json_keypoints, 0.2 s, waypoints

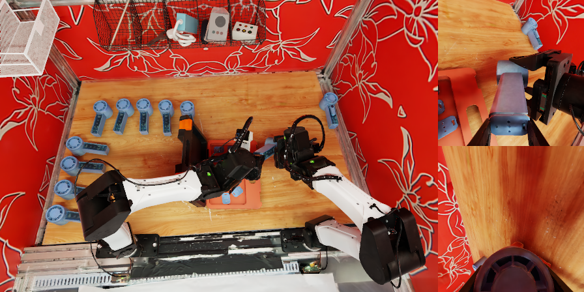R 307 -213 98, 68 15 -72, -72 -8 -69, 59. L 237 -125 157, 60 -61 -52, -40 -79 47, 39. Camera -103 5 888, 47 -1 -88, -3 -100 0
{"right": {"points": [226.0, -230.9, 184.6, 335.4, -209.5, 125.3, 278.9, -215.7, 70.9]}, "left": {"points": [165.4, -51.9, 219.1, 225.2, -148.5, 170.7, 248.6, -102.4, 143.1]}}

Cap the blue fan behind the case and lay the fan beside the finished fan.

{"right": {"points": [226.7, -227.6, 187.5, 320.4, -203.0, 114.3, 293.7, -206.5, 88.4]}, "left": {"points": [162.4, -45.1, 223.8, 224.4, -139.2, 175.1, 244.7, -98.3, 149.9]}}
